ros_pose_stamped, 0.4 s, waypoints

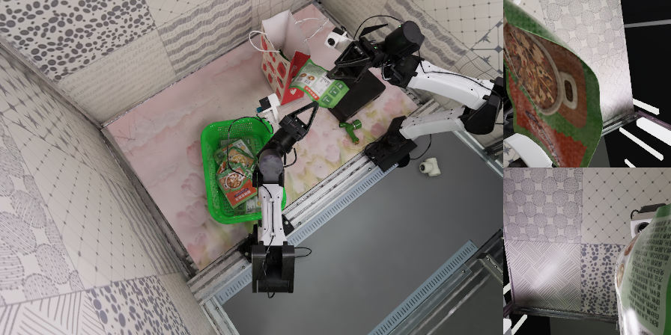R 223 -59 433, 13 97 18, -1 19 -98, 40. L 181 45 410, 11 -88 46, -18 43 88, 1. Camera -15 389 1033, 24 -19 -95, -59 -81 1
right_pose: {position: {x: 0.2229, y: -0.0590, z: 0.4334}, orientation: {x: -0.637, y: 0.055, z: -0.037, w: 0.768}}
right_gripper: {position: 0.0395}
left_pose: {position: {x: 0.1807, y: 0.0453, z: 0.4095}, orientation: {x: 0.521, y: -0.001, z: 0.107, w: 0.847}}
left_gripper: {position: 0.0012}

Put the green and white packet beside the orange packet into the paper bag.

right_pose: {position: {x: 0.2311, y: -0.0556, z: 0.4232}, orientation: {x: -0.640, y: 0.072, z: -0.032, w: 0.764}}
left_pose: {position: {x: 0.1750, y: 0.0487, z: 0.4197}, orientation: {x: 0.500, y: -0.013, z: 0.113, w: 0.858}}
left_gripper: {position: 0.0000}
